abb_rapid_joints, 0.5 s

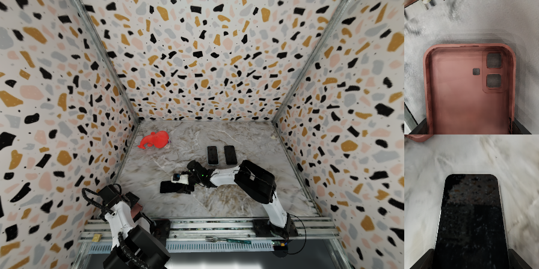R joints 58 127 70 14 -29 -24, 208 183 13, -8 80 -59, 100 9 -1, 71. L joints 51 50 17 -37 -3 -11, 100 442 15, 17 30 -94, 88 -47 2, 74. Camera -54 61 794, 64 -2 -77, -1 -100 1
T_ROB_R: MoveAbsJ [57.8,126.8,69.7,14.5,-29.4,-23.5], vmax, fine, tool0;
T_ROB_R: g_MoveTo 71.3;
T_ROB_L: MoveAbsJ [50.7,49.5,16.5,-36.9,-3.3,-10.9], vmax, fine, tool0;
T_ROB_L: g_MoveTo 74.0;

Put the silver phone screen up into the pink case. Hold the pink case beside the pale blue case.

T_ROB_R: MoveAbsJ [57.6,127.0,70.0,14.1,-29.9,-24.0], vmax, fine, tool0;
T_ROB_R: g_MoveTo 56.2;
T_ROB_L: MoveAbsJ [34.6,52.0,29.4,-47.8,-6.5,-18.3], vmax, fine, tool0;
T_ROB_L: g_MoveTo 56.3;
